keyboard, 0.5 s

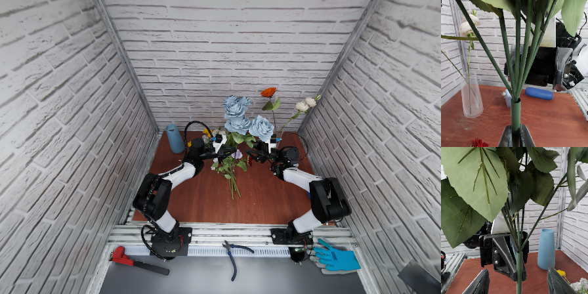R 139 564 454, -96 -22 17, 17 0 98, 48. L 74 600 464, 99 -4 16, 16 -2 -99, 6. Camera 894, 1 78 63, 100 -1 0

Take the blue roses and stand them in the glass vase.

R> a46 r10 w8 L> x6
